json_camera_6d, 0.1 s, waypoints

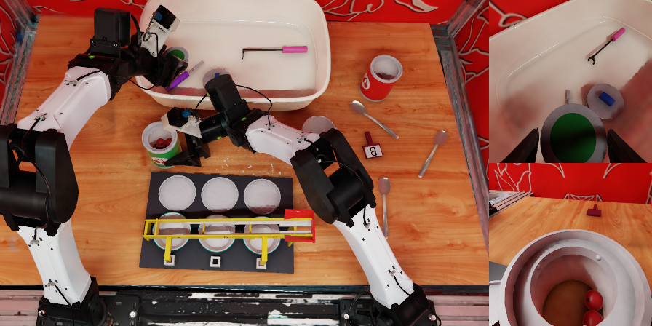R -179 -38 894, -93 33 16, -26 -89 37, 76. L -163 -238 883, 49 -30 82, 76 61 -23, 62. Camera 860, 3 -37 -93
{"right": {"position": [-0.179, -0.038, 0.894], "rotation": [-0.269, -0.304, -0.914, -0.256, -0.892, 0.372], "gripper": 0.076}, "left": {"position": [-0.163, -0.238, 0.883], "rotation": [0.430, -0.731, -0.530, 0.758, 0.611, -0.227], "gripper": 0.062}}

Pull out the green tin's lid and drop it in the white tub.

{"right": {"position": [-0.179, -0.038, 0.894], "rotation": [-0.271, -0.298, -0.916, -0.254, -0.895, 0.366], "gripper": 0.035}, "left": {"position": [-0.156, -0.236, 0.892], "rotation": [0.431, -0.725, -0.537, 0.753, 0.617, -0.229], "gripper": 0.021}}
